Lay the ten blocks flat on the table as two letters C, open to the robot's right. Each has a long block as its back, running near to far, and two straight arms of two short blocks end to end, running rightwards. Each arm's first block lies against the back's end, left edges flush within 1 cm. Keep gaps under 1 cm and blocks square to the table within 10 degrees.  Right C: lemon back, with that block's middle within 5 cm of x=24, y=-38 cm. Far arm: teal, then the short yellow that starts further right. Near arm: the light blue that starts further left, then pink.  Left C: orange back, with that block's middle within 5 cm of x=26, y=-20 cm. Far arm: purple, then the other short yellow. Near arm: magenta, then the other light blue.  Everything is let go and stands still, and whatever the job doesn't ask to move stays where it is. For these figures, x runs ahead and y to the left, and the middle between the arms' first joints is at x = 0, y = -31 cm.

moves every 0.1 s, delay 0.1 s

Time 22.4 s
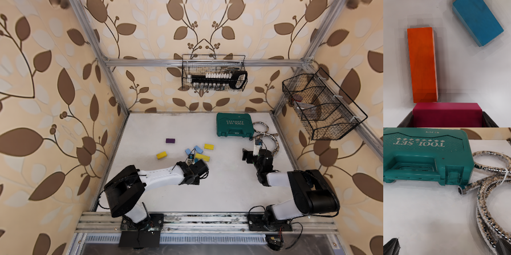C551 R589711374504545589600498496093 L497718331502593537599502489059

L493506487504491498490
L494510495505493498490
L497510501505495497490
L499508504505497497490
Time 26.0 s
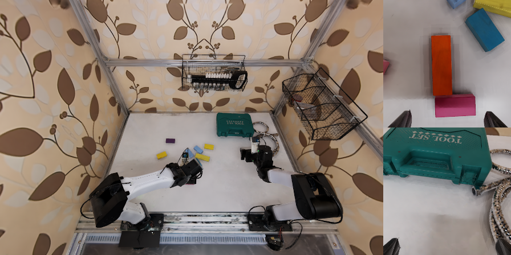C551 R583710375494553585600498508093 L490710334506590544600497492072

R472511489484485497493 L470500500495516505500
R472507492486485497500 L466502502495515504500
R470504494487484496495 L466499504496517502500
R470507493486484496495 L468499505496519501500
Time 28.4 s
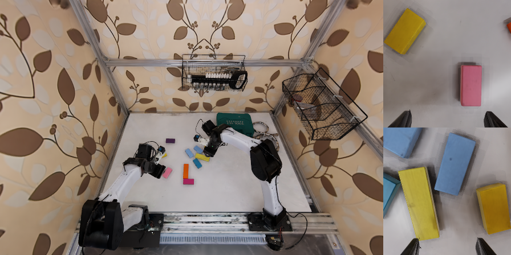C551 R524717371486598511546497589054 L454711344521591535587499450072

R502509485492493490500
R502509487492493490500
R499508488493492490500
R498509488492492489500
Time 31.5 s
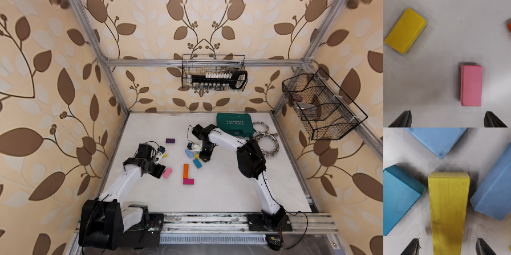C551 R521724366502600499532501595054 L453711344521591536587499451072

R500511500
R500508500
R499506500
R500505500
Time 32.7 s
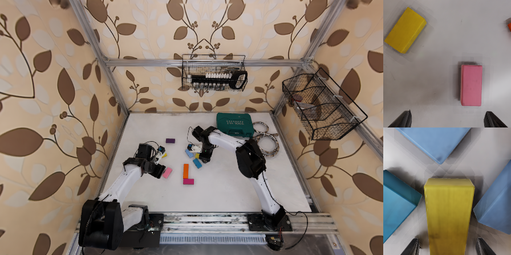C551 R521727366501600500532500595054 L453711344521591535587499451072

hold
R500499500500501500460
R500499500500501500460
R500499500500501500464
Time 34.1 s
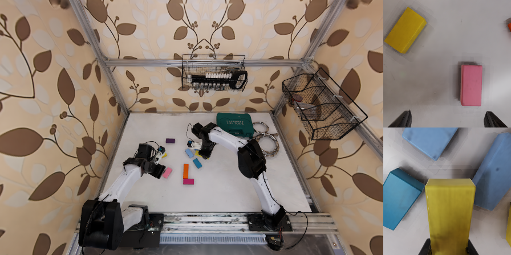C551 R521719365502600499543500591028 L453711344521591535587499451072

R512478476500527501490
R513482474501528501490
R510484477503529502490
R507486480504530503490
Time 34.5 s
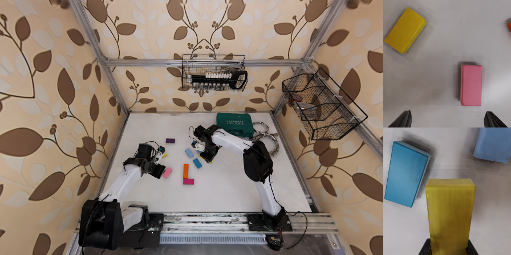C551 R526716356505600495564500577028 L453711344521591535587499451072

R506488481505530503490
R506490482505531504490
R506492482505531504490
R505493482505531504490
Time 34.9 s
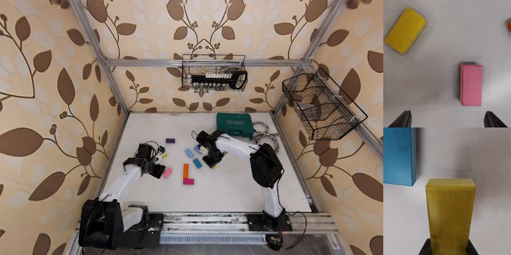C551 R529717348505600495581499559028 L453711344521591535587499451072

R505493483505530504490
R504495483505530504490
R505496482505531504490
R504499484504531504490
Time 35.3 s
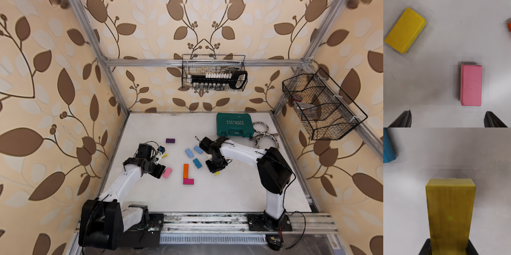C551 R533718340505600495594497534028 L453711344521591535587499451072

R503501486504531504490
R500504493504526504490
R498506498504521504490
R495502503504514504490
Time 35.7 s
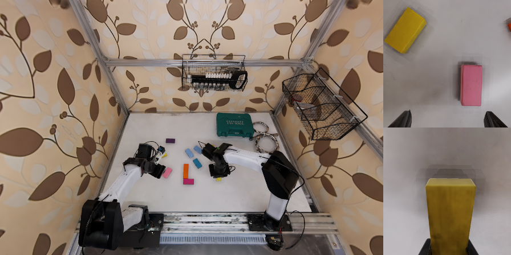C551 R535721333504600495600496508028 L453711344521591535587499451072

R494501505504509504490
R494501506504505504490
R495503505503502503490
R497503504503501503490
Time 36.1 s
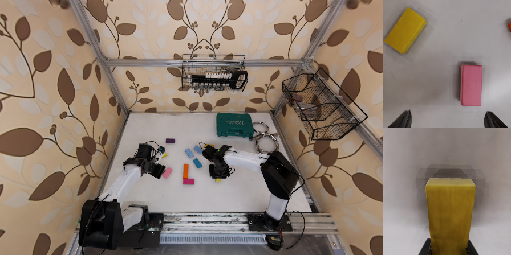C551 R535724333502600496600498499028 L453711344521591535587499451072

R496504504502500502490
R497506503
R497506503
R498506502
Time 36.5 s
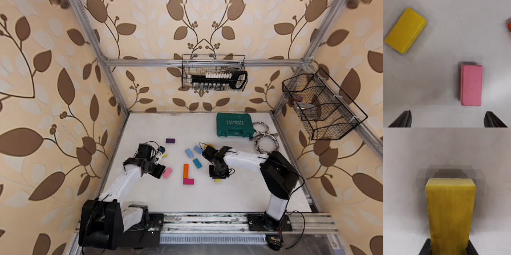C551 R534725334501600497600499498028 L453711344521591535587499451072

R499505502
R499503502
R499502502
R499502501
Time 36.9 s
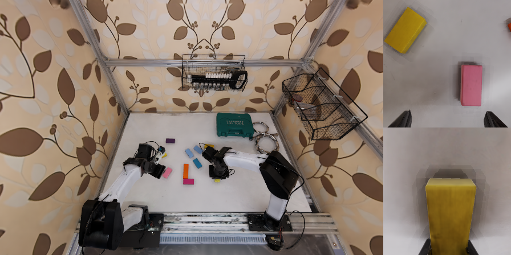C551 R534726334500600498600500498028 L453711344521591535587499451072

R499502501
R500502501
hold
hold
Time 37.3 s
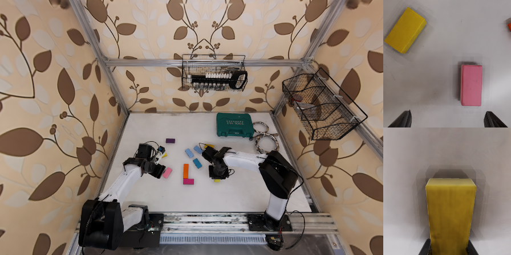C551 R534726334500600498600500498028 L453711344521591535587499451072

hold
R500500500500500500514
R500500500500500500514
R500500500500500500512
hold
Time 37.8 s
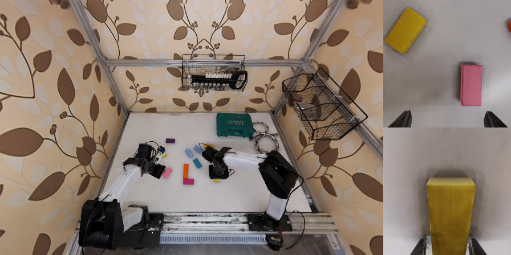C551 R534726334500600498600500498041 L453711344521591535587499451072

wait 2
R500489500
R500477500
R499465501500497500500
R497455503501494501500
R489459509502487502500
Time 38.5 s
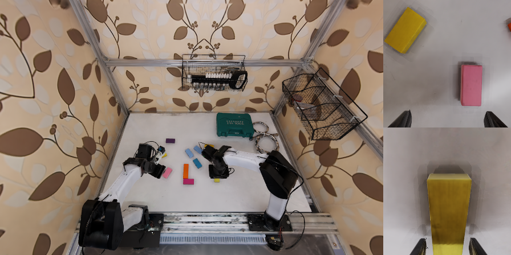C551 R533722335501600497600499500041 L453711344521591535587499451072

R483466514502481501500
R474478519501477500506
R470491522500476499506
R476500517498480497500
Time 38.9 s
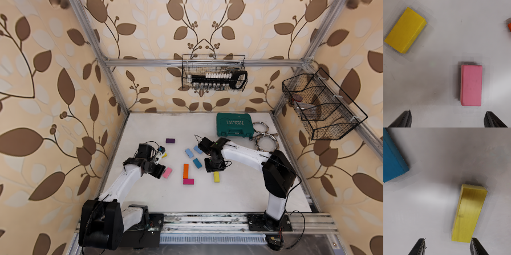C551 R526714341498600500599502514045 L453711344521591535587499451072

R478502517498481497500
R478500516499482498500
R477499517500483499500
R481499512500486499500
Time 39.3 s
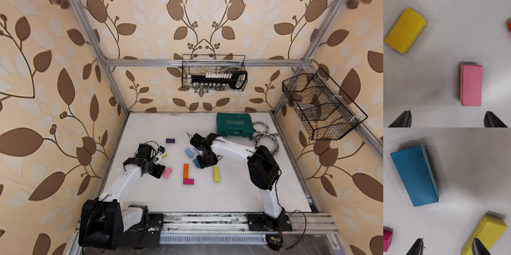C551 R518716348499600499595501531046 L453711344521591535587499451072

R486501509500487499505
R490502507500489499505
R492503506500490499500
R493502505500491499500
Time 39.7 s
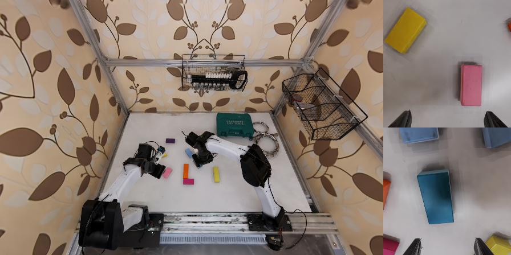C551 R513718351500600499591501541051 L453711344521591535587499451072

R493501505500492499500
R493500505500493500500
R492500505500493500500
R493501505500494500500
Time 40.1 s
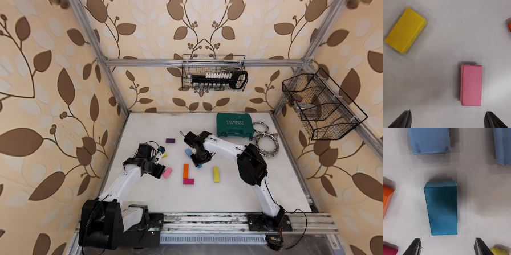C551 R511720353500600499588501547051 L453711344521591535587499451072

R494500503500495500500
R497498501500496500500
R498496500
R498495500
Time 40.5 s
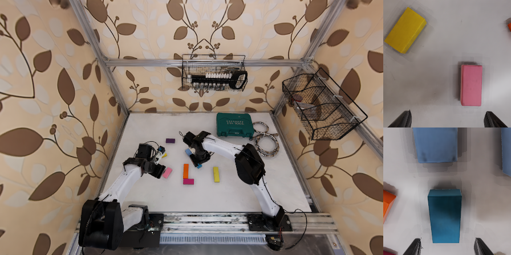C551 R510721354500600499587501549051 L453711344521591535587499451072

R498495500
R498495500
R498496500
R498498500
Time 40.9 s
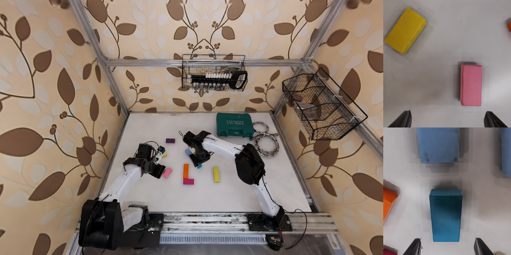C551 R510720354500600499586501551051 L453711344521591535587499451072

hold
hold
hold
hold
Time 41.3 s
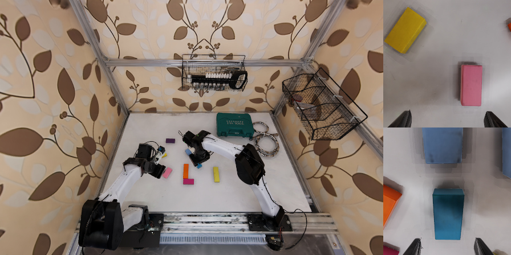C551 R510720354500600499586501551051 L453711344521591535587499451072

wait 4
R500505500
R500509500
R500512500
R501515499
R501517499
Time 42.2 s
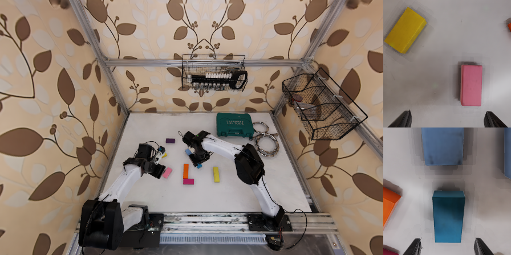C551 R509721354500600499586501551051 L453711344521591535587499451072

R501516499
R500515500500500499500
R500513499
R500510499
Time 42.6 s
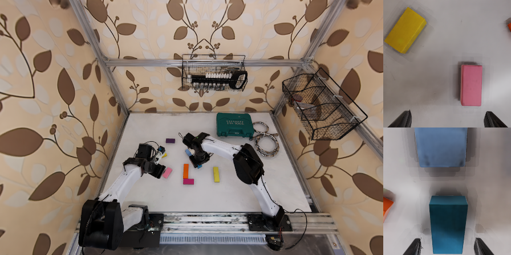C551 R510725353501600498586500551051 L453711344521591535587499451072

R501507500
R501505500
R502505500
R502505500
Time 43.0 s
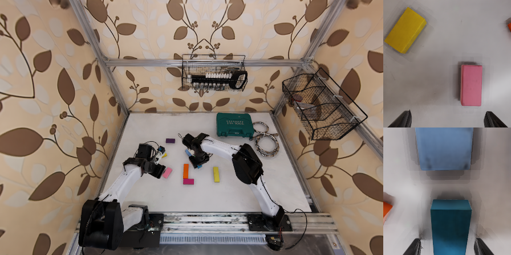C551 R509725353500600498586500552051 L453711344521591535587499451072

R502505500
R502504500
R502502500
hold
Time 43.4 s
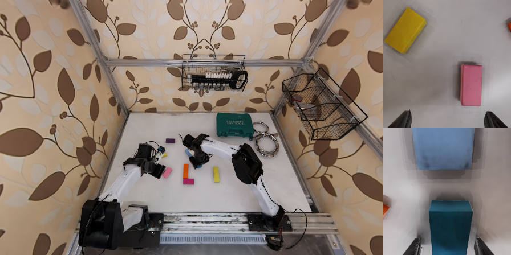C551 R510727353501600498586500552051 L453711344521591535587499451072

hold
hold
hold
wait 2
R500499500500500500460
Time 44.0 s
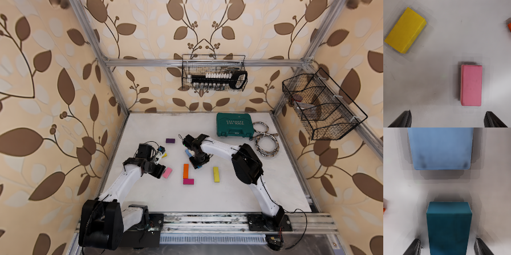C551 R510727353501600499586500552051 L453711344521591535587499451072

R500499500500500500460
R500499500500500500467
R500499500500500500472
R500499500500500500472
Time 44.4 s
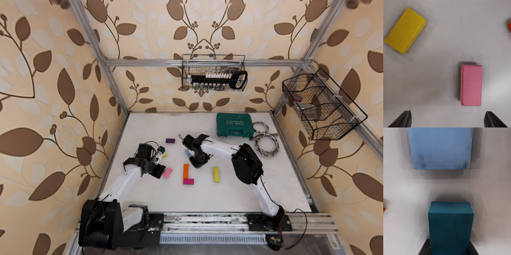C551 R510727353501600499586500552029 L453711344521591535587499451072

R500499500500500500472
R500488500
R500476500
R500464501501496500490
R500456502501493501490
R509461501501485501490
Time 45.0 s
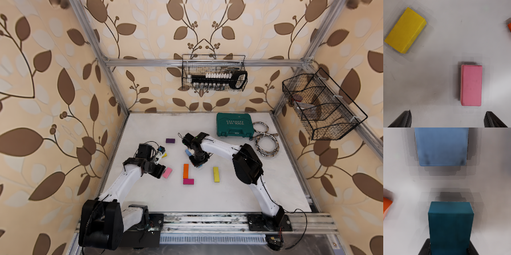C551 R510723354502600498585499552029 L453711344521591535587499451072

R518468500500478500490
R529475501500473500490
R536480503500471500490
R541486505500470500490
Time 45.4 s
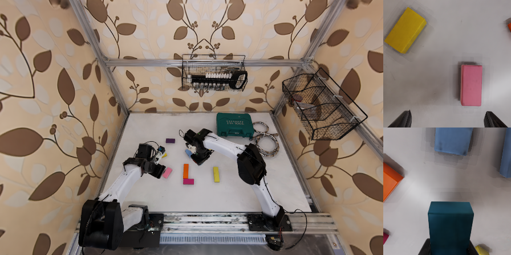C551 R514717354502600498574500568029 L453711344521591535587499451072

R539489508501468501490
R536491509502467503490
R533493510502466504490
R533494510503466504490
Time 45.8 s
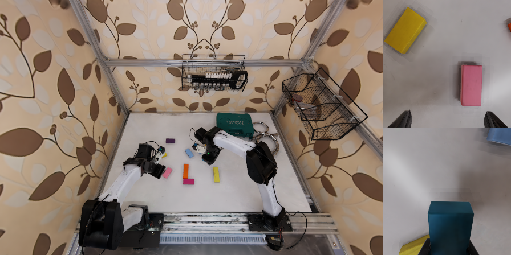C551 R530717355505600496550501587029 L453711344521591535587499451072

R532496511503466504490
R529499510503466504490
R526501510503466504490
R517505508503471504490
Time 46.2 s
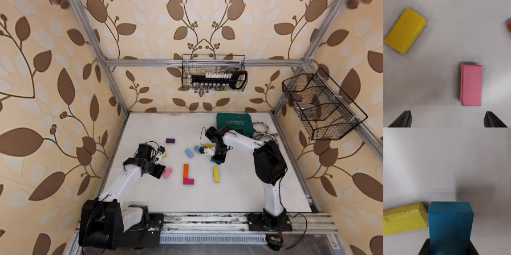C551 R540719357506600496526502596029 L453711344521591535587499451072

R509508507504476504490
R501509505504483504490
R497509504504489504490
R495504504503494504490
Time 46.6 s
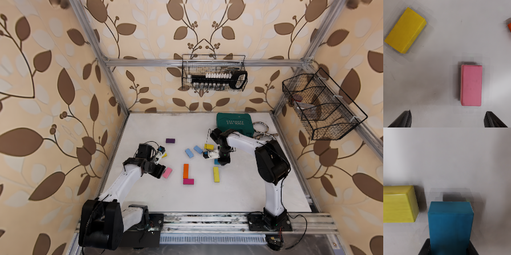C551 R545725358505600497505502600029 L453711344521591535587499451072

R495503502503497503490
R495503499502498503490
R496505496
R496502496
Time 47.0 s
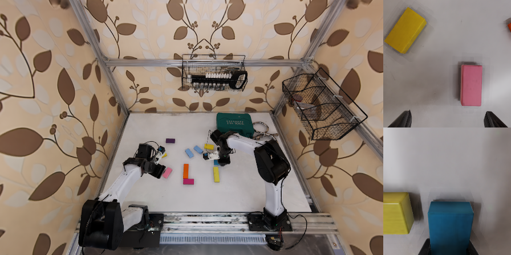C551 R545727358504600499504501600029 L453711344521591535587499451072

R495500494
R494499491
R494499489
R495499490
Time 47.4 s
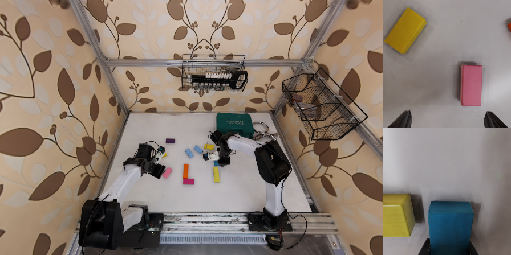C551 R545727358503600501503499600029 L453711344521591535587499451072

R497499491
R498499493
R498499493
R498499493
R498499493
R498499493
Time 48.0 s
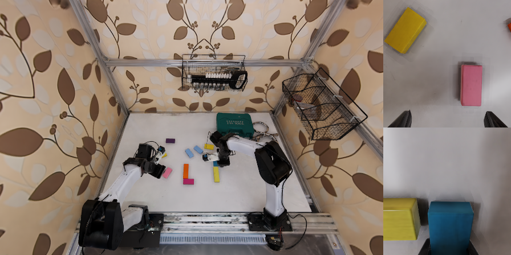C551 R544727356503600501502499600029 L453711344521591535587499451072

R499499495
R500499496
R500499498
R500499498
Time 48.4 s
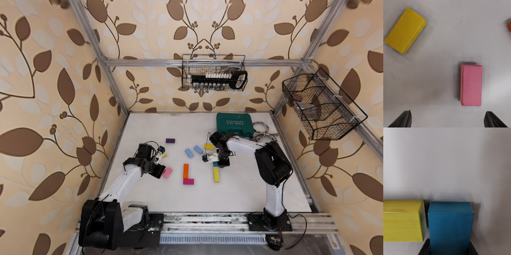C551 R543727356502600501502499600029 L453711344521591535587499451072

hold
hold
hold
hold
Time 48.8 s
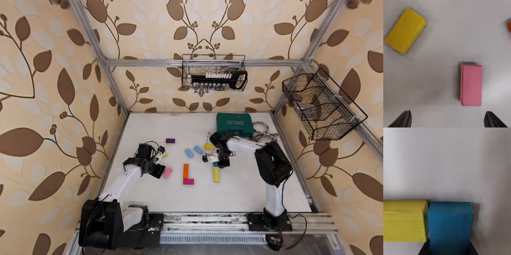C551 R543727355502600500502500600029 L453711344521591535587499451072

R501498501
R500498501
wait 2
R500498502
R500499502
R500499502
R499499502501500500514
R499499502501500500513
R500499502501500500512
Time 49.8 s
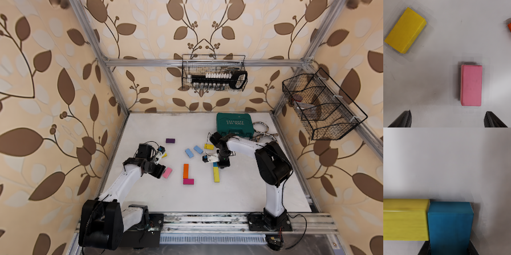C551 R544727354503600499502501600035 L453711344521591535587499451072

R499499503
R499499503
R499499502
R499487503
R499476502
R499465504501501502500
